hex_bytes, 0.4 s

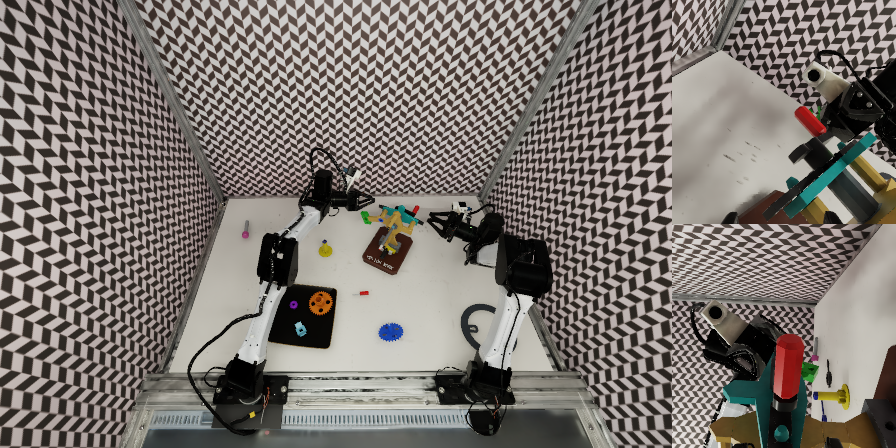R 321 737 614, -85 0 52, 4 100 6, 31. L 107 706 681, 99 13 11, 17 -55 -82, 37. Camera 881, -1 78 63, 100 2 0

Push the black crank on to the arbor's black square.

9238118C6758826660558800800800800800800953
